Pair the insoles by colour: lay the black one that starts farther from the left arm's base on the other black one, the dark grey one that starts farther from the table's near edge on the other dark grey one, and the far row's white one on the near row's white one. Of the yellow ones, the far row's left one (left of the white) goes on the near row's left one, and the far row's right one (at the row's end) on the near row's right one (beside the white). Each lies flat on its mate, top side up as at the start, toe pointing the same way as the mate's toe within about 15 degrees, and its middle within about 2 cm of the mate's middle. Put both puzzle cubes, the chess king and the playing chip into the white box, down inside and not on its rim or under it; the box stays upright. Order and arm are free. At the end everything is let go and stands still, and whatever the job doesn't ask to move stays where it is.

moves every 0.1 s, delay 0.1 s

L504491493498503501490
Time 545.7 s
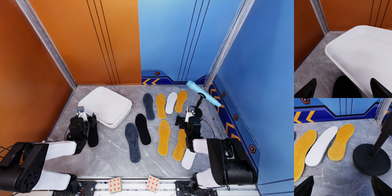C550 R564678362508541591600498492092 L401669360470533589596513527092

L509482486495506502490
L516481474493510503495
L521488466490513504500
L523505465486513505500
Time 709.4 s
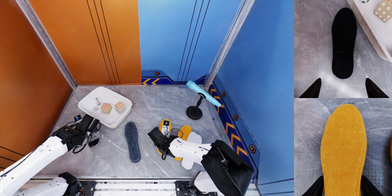C550 R528692331513581558599496484058 L417668324474587542585500553076

hold
hold
hold
R500500500500499501514
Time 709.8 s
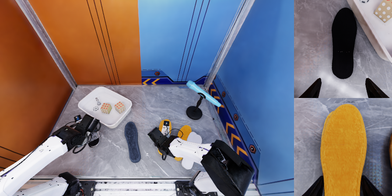C550 R528692331513581557599495484058 L417668324474587542585500553076

R500500500500499501513
R500500500500499501512
R498498501
R497498502
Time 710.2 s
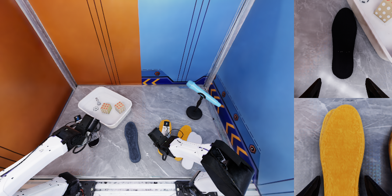C550 R529693330513581557599495484070 L417668324474587542585500553076

R497498501
R497490501
R497482501
R498469499
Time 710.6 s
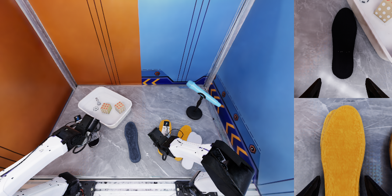C550 R529692330513581557599495485070 L417668324474587542585500553076

R497459498
R495454485
R496455471
R498465462497501497500
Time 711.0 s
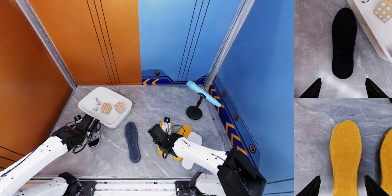C550 R525678328508580559599499488070 L417668324474587542585500553076

R503472462497504496500
R509484475498506496500
R511491487499506496500
R511494496500506497500
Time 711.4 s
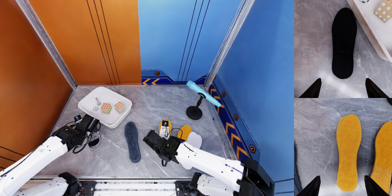C550 R524673319509582557599497488070 L417668324474587542585500553076

R507493500501504499500
R504492502502503500500
R503492503502503500500
R501492503502502500500
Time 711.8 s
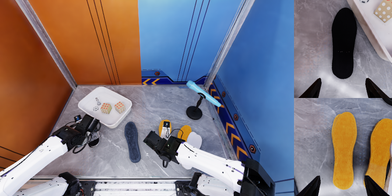C550 R526672318512582556599495486070 L417668324474587542585500553076

R501494502
R501498501
hold
hold
